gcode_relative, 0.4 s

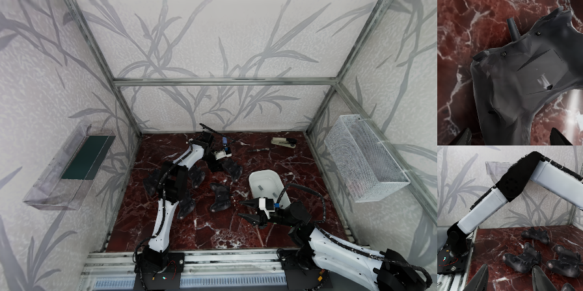R 144 -30 241, 18 98 8, 98 -19 4, 40. L 465 42 37, 8 -53 -84, -97 -22 5, 71. Camera -82 64 912, 62 -2 -79, -2 -100 0

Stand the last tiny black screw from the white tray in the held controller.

T2 G91 G1 X0.4 Y13.2 Z44.2 A-0.2 B-0.2 C-0.1 S71.8
